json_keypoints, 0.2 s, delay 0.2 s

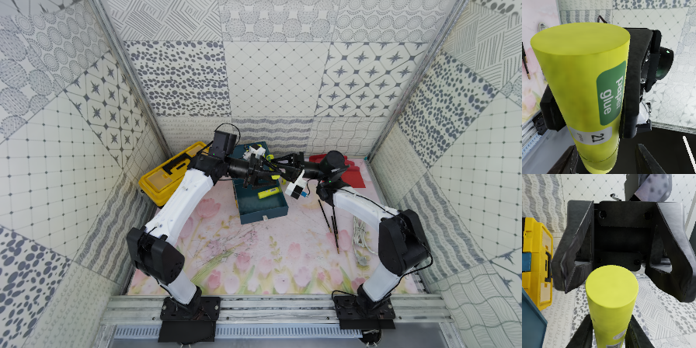R 359 15 375, 7 99 15, -1 -15 99, 24. L 303 16 380, -9 -97 -24, 0 -24 97, 46. Camera -110 63 901, 63 -1 -77, -1 -100 0
{"right": {"points": [351.2, -103.3, 357.0, 359.3, 18.3, 353.3, 359.0, 11.8, 396.6]}, "left": {"points": [314.2, 132.4, 408.7, 302.9, 8.5, 412.3, 303.2, 24.2, 348.3]}}

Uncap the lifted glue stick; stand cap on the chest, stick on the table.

{"right": {"points": [351.1, -103.3, 357.1, 359.2, 16.6, 364.9, 359.0, 13.6, 385.1]}, "left": {"points": [319.7, 132.0, 404.5, 314.3, 7.7, 406.8, 314.1, 24.1, 342.7]}}
